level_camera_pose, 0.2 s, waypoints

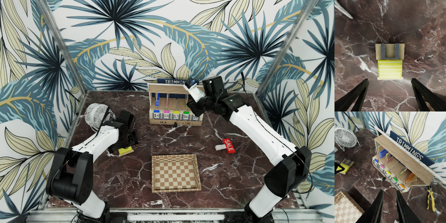R 120 614 537, -42 67 61, 75 -13 65, 23. L -198 817 433, -10 96 25, 92 -1 39, 87. Camera 879, 2 78 62, 100 -2 0
R530654384458567561575487565023 L451704358490596525592499539087

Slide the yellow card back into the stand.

R527653377444562555576512564024 L451704358491596525592499539088
